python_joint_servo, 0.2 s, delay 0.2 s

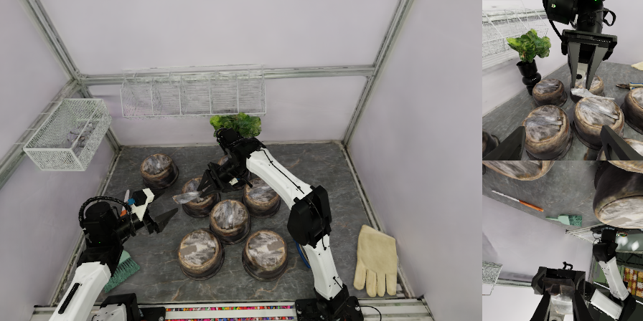R joints 34 122 122 -68 -51 102, 316 74 228, -25 78 -57, -87 -44 -23, 22. L joints 2 48 27 9 52 18, 275 179 241, 61 -78 -13, -79 -60 -14, 75. Camera -135 -46 893, 66 -1 -76, -5 -100 -2
right.servo_j([0.600, 2.134, 2.133, -1.179, -0.895, 1.775])
right.gripper.move(0.022)
left.servo_j([0.037, 0.835, 0.469, 0.164, 0.912, 0.322])
left.gripper.move(0.075)

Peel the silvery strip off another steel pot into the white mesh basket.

right.servo_j([0.591, 2.140, 2.121, -1.113, -0.907, 1.808])
right.gripper.move(0.012)
left.servo_j([-0.095, 0.899, 0.514, 0.321, 0.860, 0.294])
left.gripper.move(0.076)
